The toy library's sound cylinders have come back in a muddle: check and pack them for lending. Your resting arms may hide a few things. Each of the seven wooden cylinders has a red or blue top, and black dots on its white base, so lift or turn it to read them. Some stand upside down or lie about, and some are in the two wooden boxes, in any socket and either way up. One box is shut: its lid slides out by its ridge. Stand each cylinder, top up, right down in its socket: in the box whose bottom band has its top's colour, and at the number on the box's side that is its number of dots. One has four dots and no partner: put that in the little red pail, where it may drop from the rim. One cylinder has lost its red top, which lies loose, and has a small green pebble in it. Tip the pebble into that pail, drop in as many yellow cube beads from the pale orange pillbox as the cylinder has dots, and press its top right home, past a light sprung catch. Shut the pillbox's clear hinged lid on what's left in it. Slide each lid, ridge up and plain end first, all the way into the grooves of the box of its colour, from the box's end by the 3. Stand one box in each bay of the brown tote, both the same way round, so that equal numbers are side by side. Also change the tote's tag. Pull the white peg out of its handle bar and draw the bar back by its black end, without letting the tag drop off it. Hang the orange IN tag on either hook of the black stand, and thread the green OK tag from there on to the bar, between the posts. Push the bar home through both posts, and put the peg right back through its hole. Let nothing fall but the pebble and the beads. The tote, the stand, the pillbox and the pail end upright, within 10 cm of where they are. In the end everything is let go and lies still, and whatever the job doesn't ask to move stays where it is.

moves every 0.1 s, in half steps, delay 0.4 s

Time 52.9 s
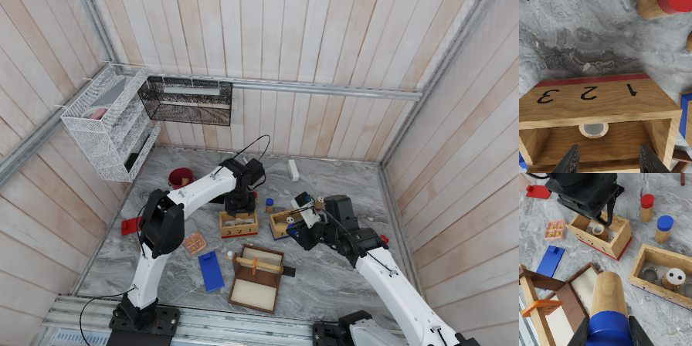C550 R527668342437566541572528564030 L484698362503600498599497515048

L487490493
L491492495
L498498496
L498502498
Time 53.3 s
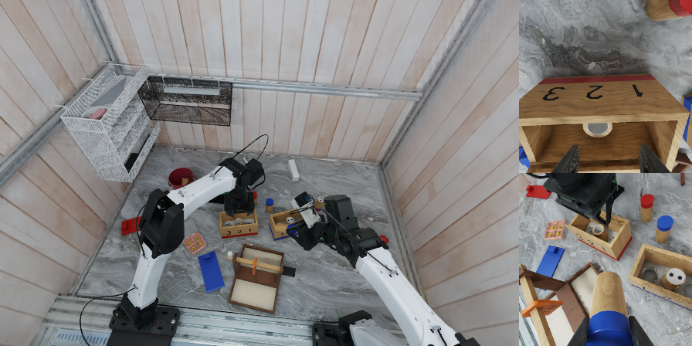C550 R527668342437566541572528564030 L482698362501600498598499518048

L500504498
L500504500
L502504500
L500504500
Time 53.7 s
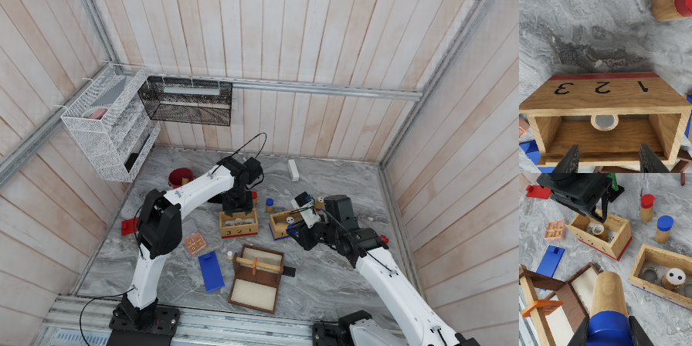C550 R527668342437566541572528564030 L481696361501600498598500518048

L500504500
L502504500
L502504500
L502504500
hold
L502504500
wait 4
L500512498
L498520496500498500500
L497526494500496500500
L500522496504494498500
L504508502506494495500
L507496505505496493500
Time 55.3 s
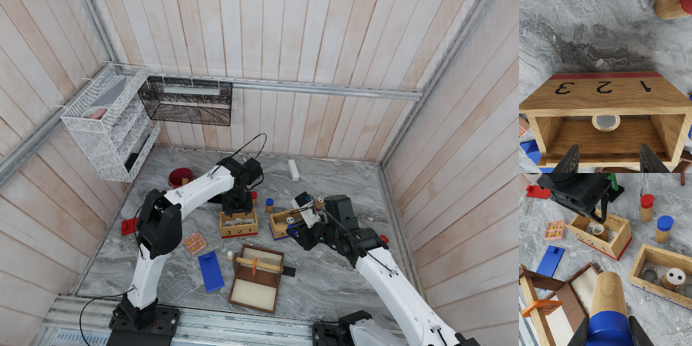C550 R527668342437566541572528564030 L480698361499600497598501518048

L509494511507498493500
L509502509507498493500
L507510505506498495500
L507504505506498495500
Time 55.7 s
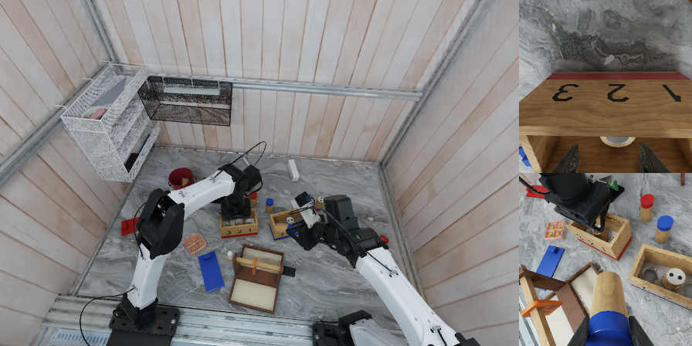C550 R527668342437566541572528564030 L479703359498600495598503520048

L509500507506498495500
L509502507506498495500
L507506505504498496500
L506508503
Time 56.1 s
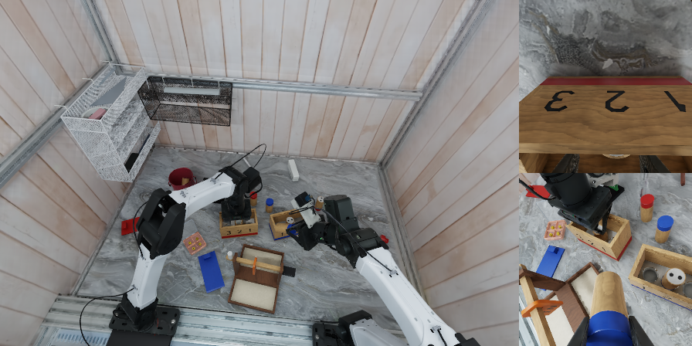C550 R527668342437566541572528564030 L479706359498600496598502520048

L507510505
L506508503
L506504503
L506500503
